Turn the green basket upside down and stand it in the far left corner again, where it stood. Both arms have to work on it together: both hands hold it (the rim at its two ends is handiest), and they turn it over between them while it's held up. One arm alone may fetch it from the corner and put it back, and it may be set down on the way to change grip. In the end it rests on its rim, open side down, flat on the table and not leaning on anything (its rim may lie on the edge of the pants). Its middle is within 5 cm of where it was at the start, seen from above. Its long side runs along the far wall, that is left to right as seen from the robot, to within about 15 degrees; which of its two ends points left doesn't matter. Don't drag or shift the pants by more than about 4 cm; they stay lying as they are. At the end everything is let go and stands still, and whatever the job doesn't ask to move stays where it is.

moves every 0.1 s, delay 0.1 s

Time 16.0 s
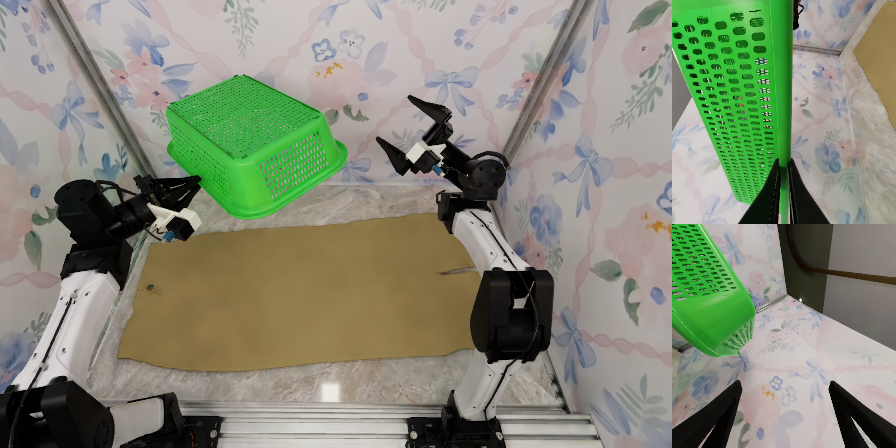C551 R526600393420457542555419520092 L423627374569501572509599491010

R502502483503499489500 L461566534497477509491
R499499481505497490500 L462565536499478508491
R497496478506495490500 L463563536501479508491
R496495476507494491500 L464559535503480508491
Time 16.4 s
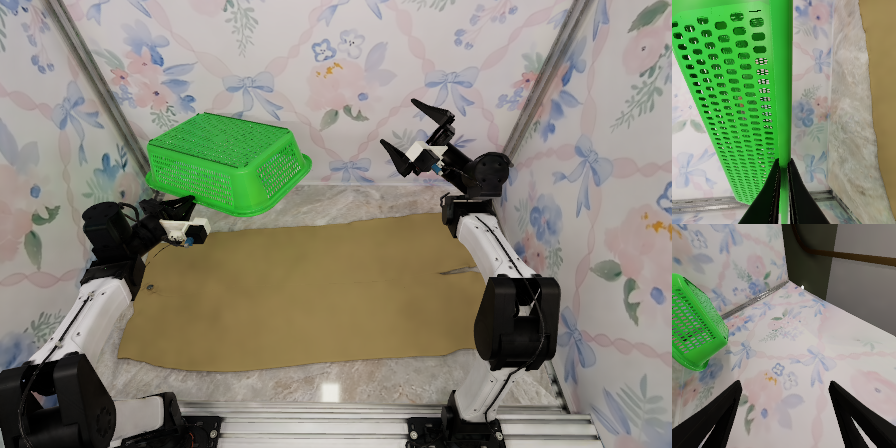C551 R528603395422460548554419521092 L409654385542516589505598480010

R496493474507493491500 L466554534505481508491
R496492473508492491500 L468549534507483509491
R495492474507492491500 L472547534509485508491
R492497478506492492500 L474546534510486508491
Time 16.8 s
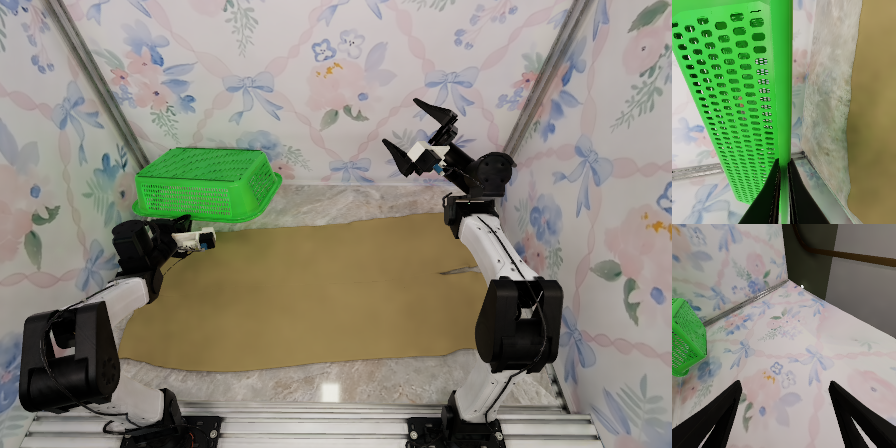C551 R529600392422460548553417517092 L396680394514527595504596472010

R491503485503492492500 L481540530511490506491
R492507491501493494500 L487533527512494505491
R493508496499495495500 L495521523514499504491
R496506498499496497500 L499514522514502503491
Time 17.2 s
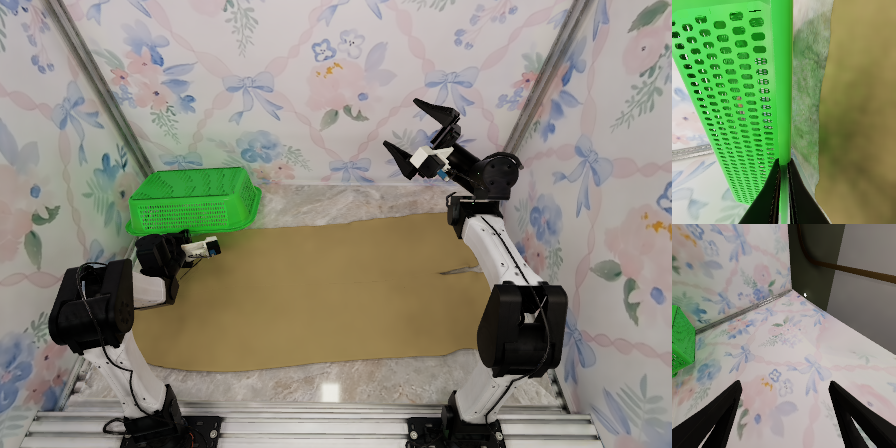C551 R527599389418462542548414517092 L387701400494529595502596471009

R497505500499498498500 L504510518511505501491
R499503502 L508510515509507500491
R500502503 L511508511506508500491
R500502503 L512507509505509499491
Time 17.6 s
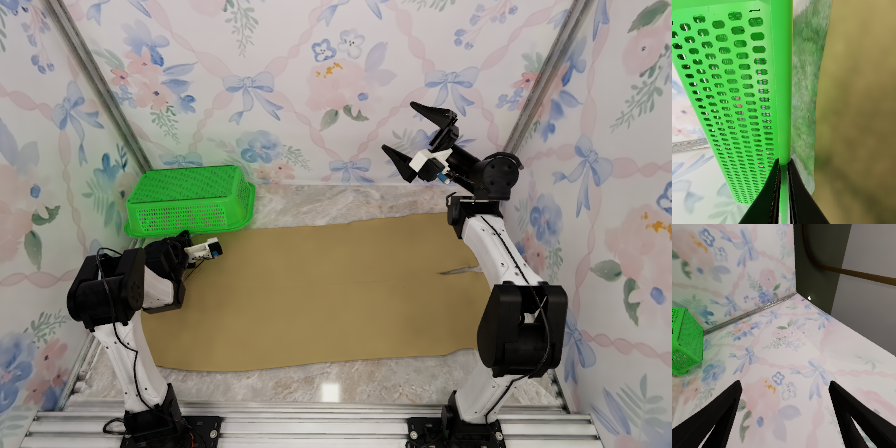C551 R527600388416464540546413518092 L385706403490523597501597477009

R501502504 L513504507504509499491
R501502504 L514503506503510499491
R501501503 L514502505503510499491
R500501503 L514502505502510499491
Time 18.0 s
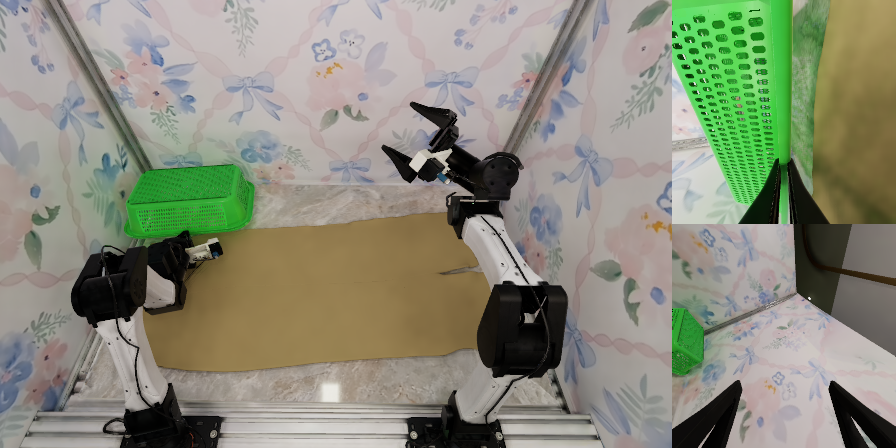C551 R527600388416464540546413518092 L384707403490522597501598478009

R501501503 L514502505502510499491
R501501503 L514502505502510499491
R501501503 L514502505502509499491
R501500502 L514501503502509499491
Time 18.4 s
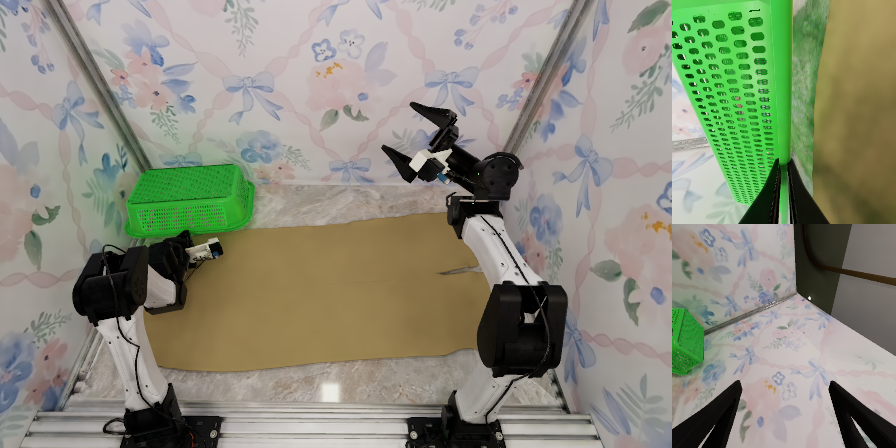C551 R527600388416464540546413518092 L384707404490521597500598479009

L513500502501509499491
L512499501501508499491
L510499501501506499491
L507498501501504499491
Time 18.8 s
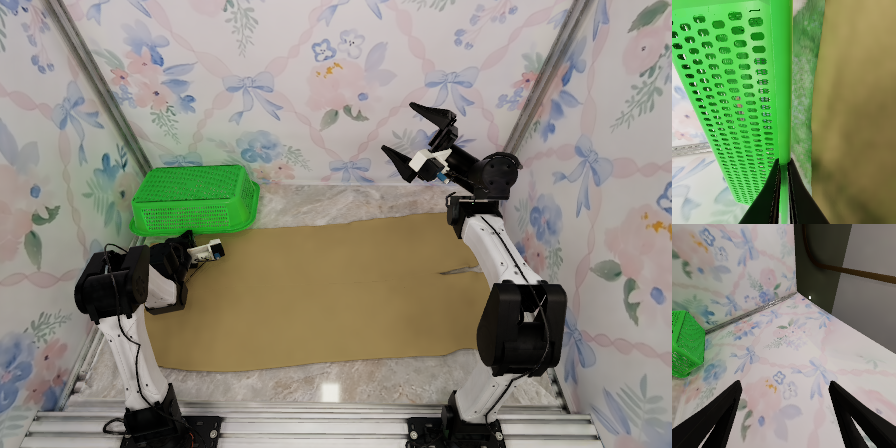C551 R527601388416464540546413518092 L387708405496520598500598480009

L503498500
hold
hold
L498498500
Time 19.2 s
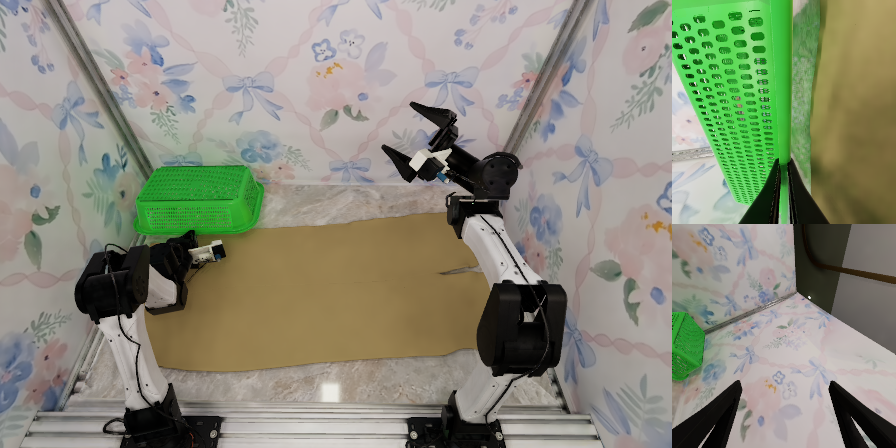C551 R527601389416464541546413518092 L388708405499520598499598480009

L498498500
L498498500
L499499500
L498498500
L499498500
L499498500
hold
L498499500
L498499500
L499502500495499500514
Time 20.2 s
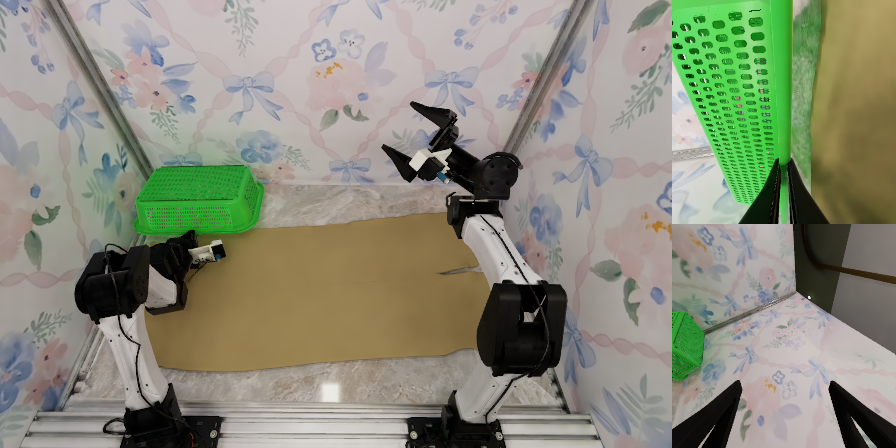C551 R527601389416463541547413518092 L388708405499520598500598480009

L499505499490499500511
L499509498484499500509
L499511496480500500500
L500512494477500501500
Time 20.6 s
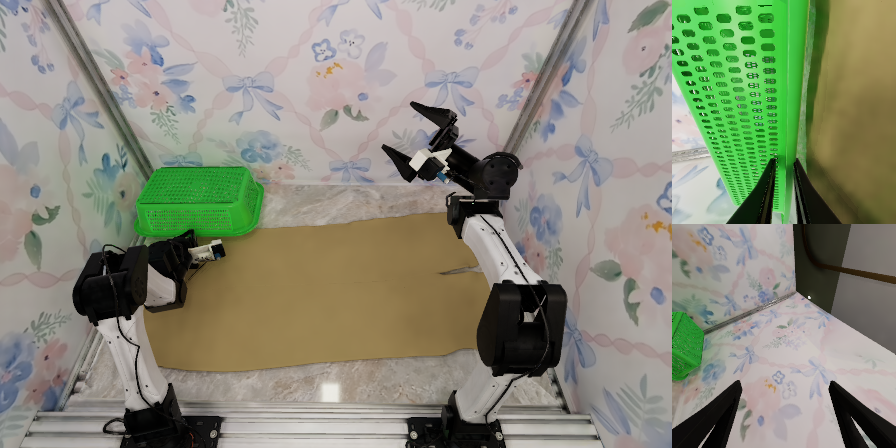C551 R527601389416463541547413518092 L387708405498527596501596473020

L501517491475501501500
L502518482479501501500
L503515473484501501500
L503505464488501501500
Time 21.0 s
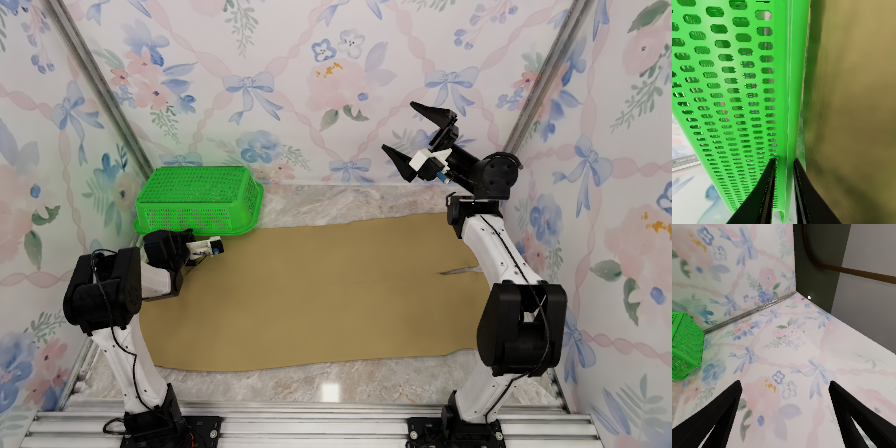C551 R527601389416463541547413518092 L387708404497540592501592460020

L504496458490502501500
L504496468492502501500
L502504478492502500500
L502516485491502499500
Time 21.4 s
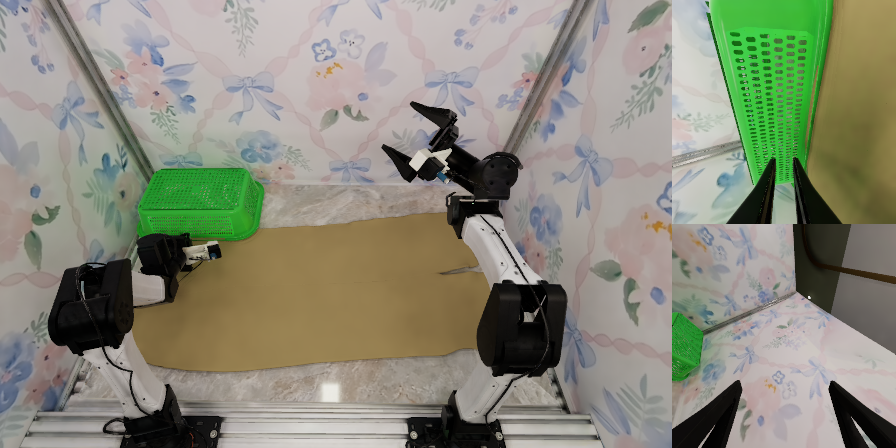C551 R527601389416463541547413518092 L388701397497539592500592461020

L503523485489502499500
L504523485489502499500
L504522486489502499500
L503519487491502499500
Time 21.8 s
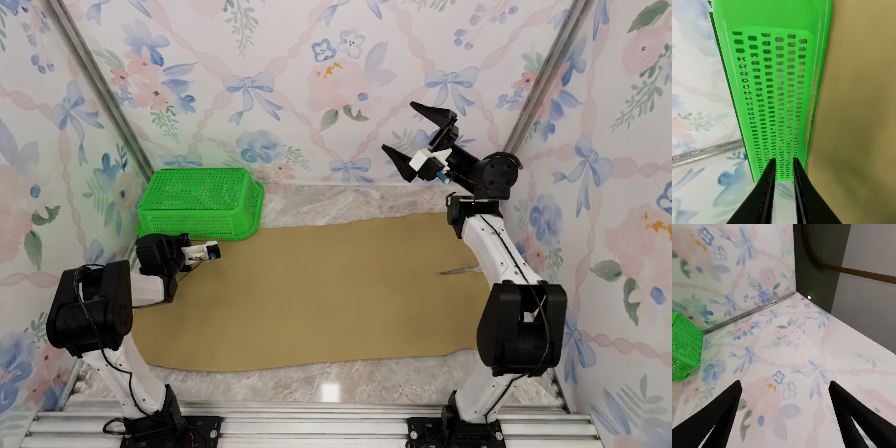C551 R527601389416463541547413518092 L388704396497542591500591458020

L503512491494502499500
L502506495496501499500
L502501498
L501498500
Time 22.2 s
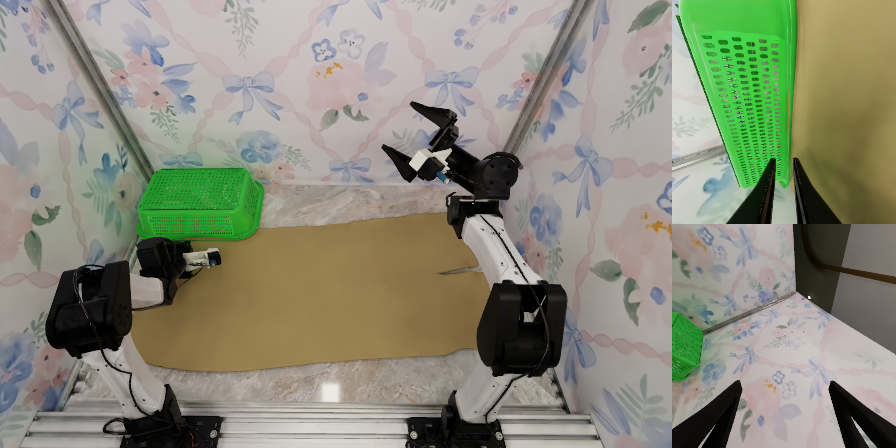C551 R527601389416463541547413518092 L388707393498548588500588452020

L501497501
L500498502
L500498502
L500498502
L500498502
L500498502
L500498502
L500498502
L500498502
L500498502
L500498502
L500499501
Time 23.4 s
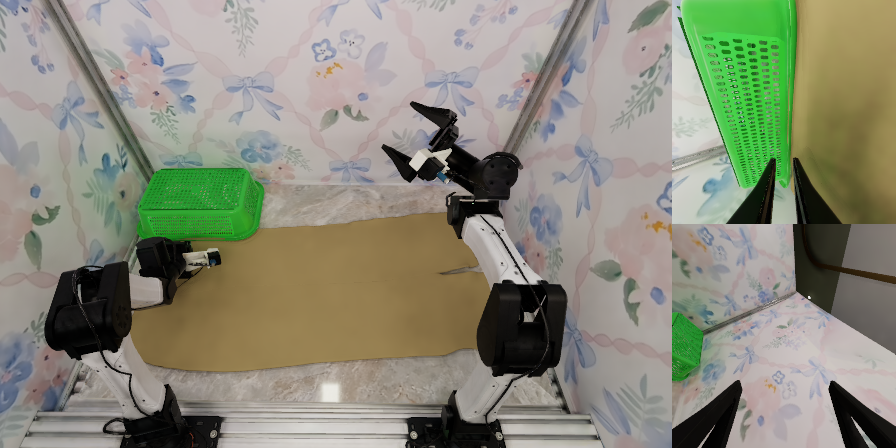C551 R527600389416463541547413518092 L388707393498548588500588452020

hold
hold
hold
L500491490500500500540
L500482480500500500540
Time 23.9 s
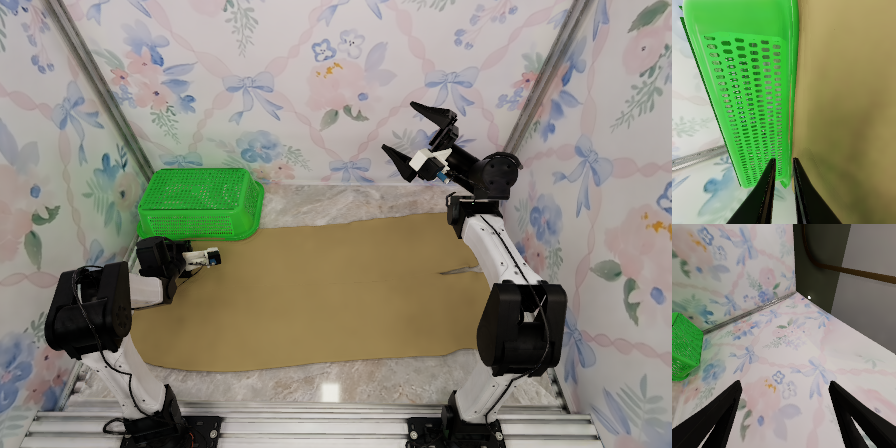C551 R527600389416463541547413518092 L388706393498548588500588452039

L501475470500500500540
L500477465499500500533
L500489468496500500524
L501500472494501499508
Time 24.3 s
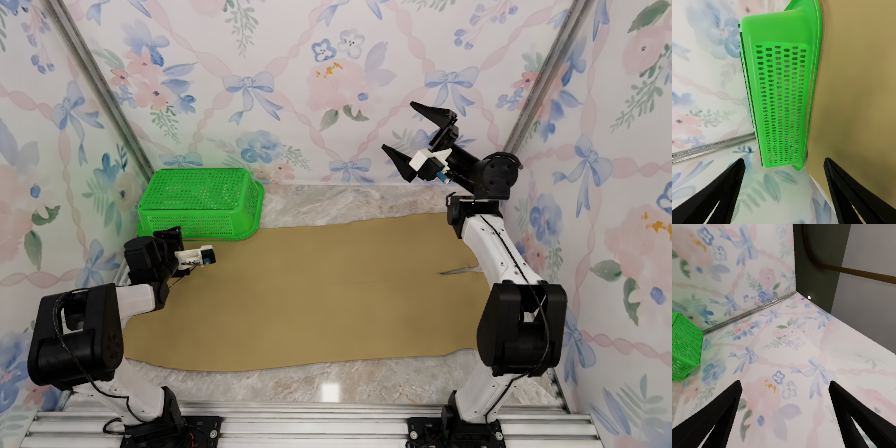C551 R527600389416463541547413518092 L388693386497542591500591458092

L502511480493501499500
L502517485493501499500
L501518489494501499500
L501516491495501500500
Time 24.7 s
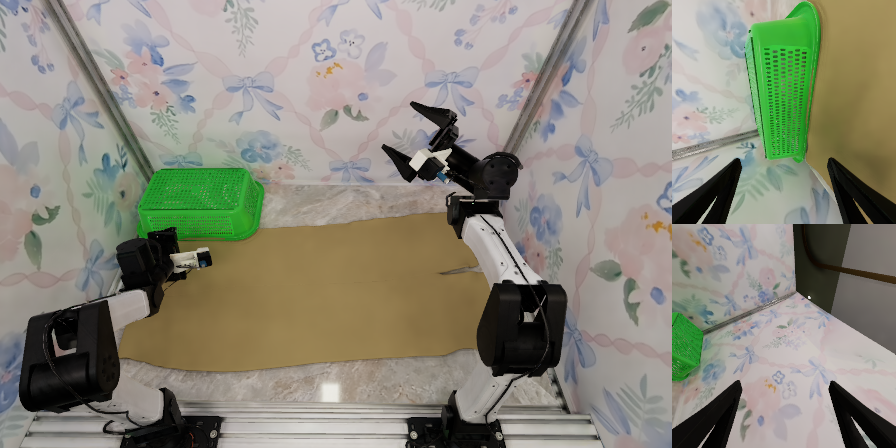C551 R527600389416463541547413518092 L388692383498544590500590456092

L500514492495501500500
L500513492496500500500
L500511494496500500500
L500508496
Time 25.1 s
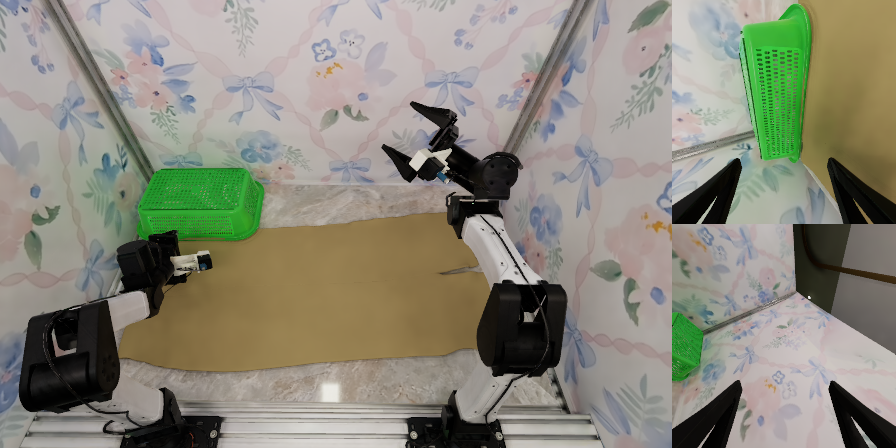C551 R527600389416463541547413518092 L389695381499547588500588453092

L500502499
hold
hold
hold
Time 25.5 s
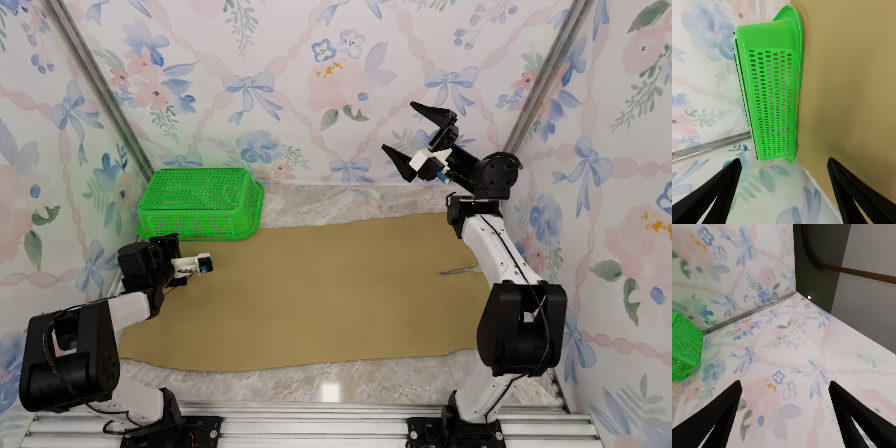C551 R527600389416463541547413518092 L389695381499548588500588452092

hold
hold
hold
hold
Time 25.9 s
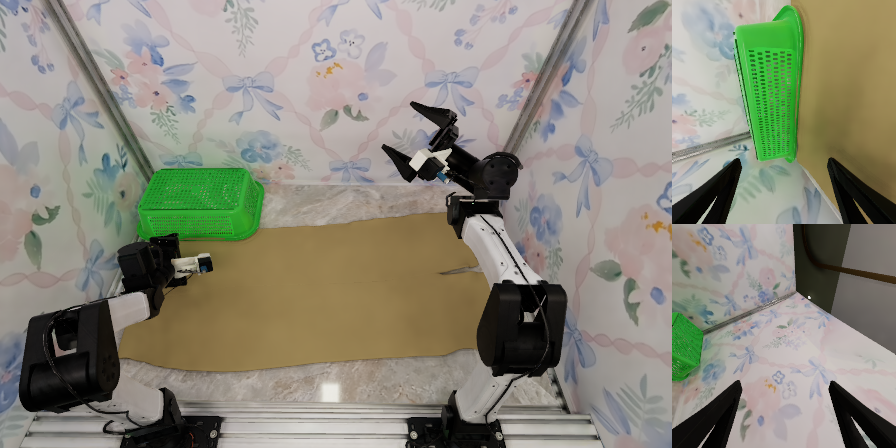C551 R527600389416463541547413518092 L389695381499548588500588452092

hold
hold
hold
hold
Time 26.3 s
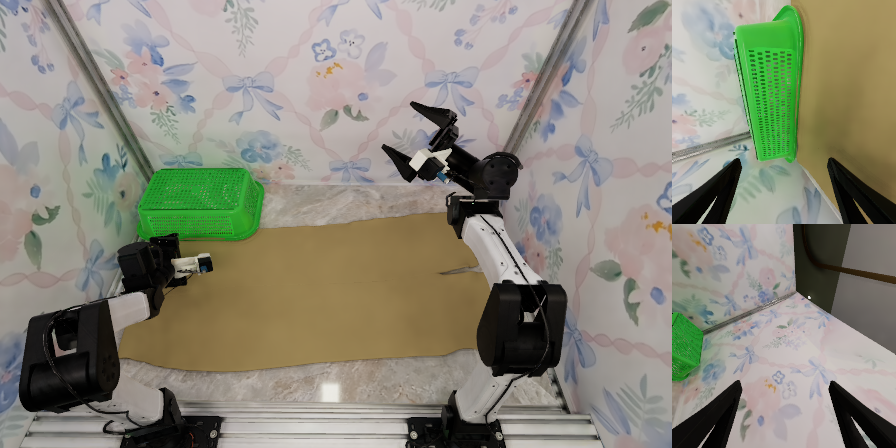C551 R527600389416463541547413518092 L389695381499548588500588452092

hold
hold
hold
hold
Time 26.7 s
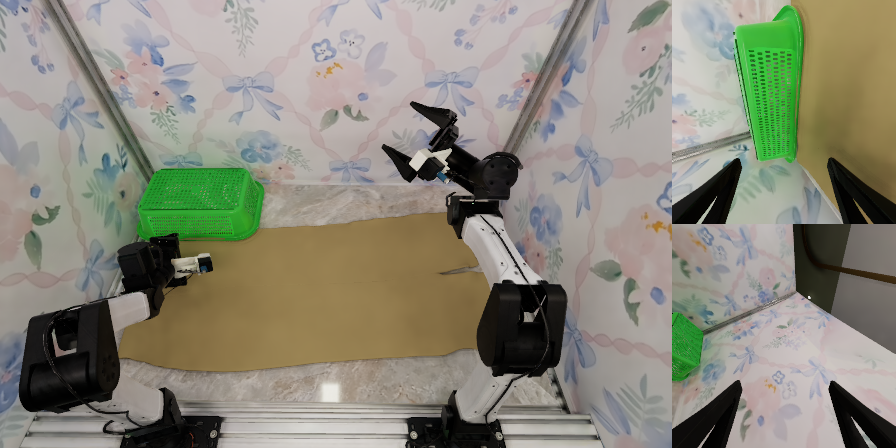C551 R527600389416463541547413518092 L389695381499548588500588452092

done
